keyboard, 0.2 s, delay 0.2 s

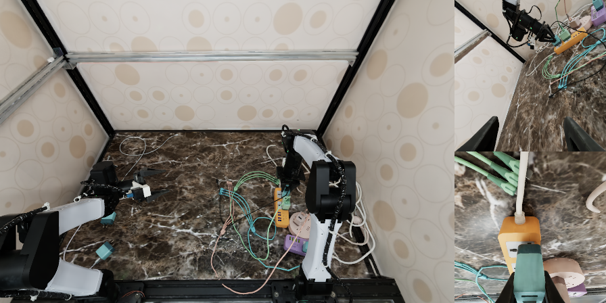R 241 723 409, -2 97 -26, 99 -1 -11, 25. L -224 620 380, 95 12 30, 12 73 -67, 69. Camera 798, 0 77 64, 100 0 0

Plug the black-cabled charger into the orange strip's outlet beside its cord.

R> f5 x25
